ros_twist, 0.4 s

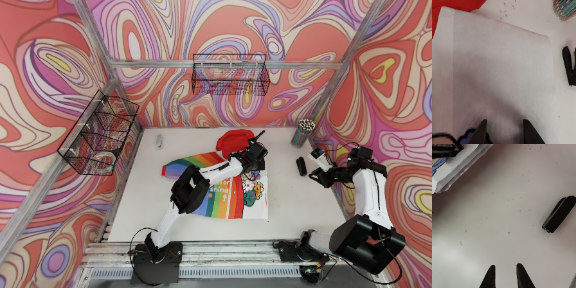R 261 -362 198, 46 33 -82, 57 -82 -2, 19. L 380 -156 110, 50 -46 -74, -20 -89 41, 30. Camera -126 66 878, 64 -1 -77, -1 -100 0

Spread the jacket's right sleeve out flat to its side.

right_twist: {linear: {x: 0.000, y: 0.000, z: 0.000}, angular: {x: 0.00, y: 0.00, z: 0.00}}
right_gripper: {position: 0.020}
left_twist: {linear: {x: -0.004, y: -0.027, z: -0.089}, angular: {x: 0.42, y: -0.07, z: -0.01}}
left_gripper: {position: 0.026}
